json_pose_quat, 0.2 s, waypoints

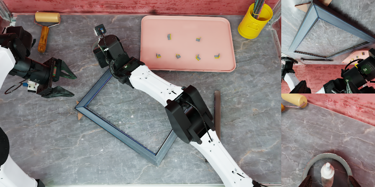R 553 146 50, 75 42 -51, 50 -87 2, 44. L 340 222 151, -1 -66 -75, 100 0 -1, 54. Camera 15 13 836, 40 -1 -92, 0 -100 1
{"right": {"position": [0.553, 0.146, 0.050], "rotation": [0.120, -0.838, -0.230, -0.480], "gripper": 0.044}, "left": {"position": [0.340, 0.222, 0.151], "rotation": [0.249, 0.662, 0.660, -0.254], "gripper": 0.054}}

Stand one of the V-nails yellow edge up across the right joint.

{"right": {"position": [0.535, 0.117, 0.129], "rotation": [0.125, -0.829, -0.210, -0.503], "gripper": 0.045}, "left": {"position": [0.340, 0.221, 0.151]}}
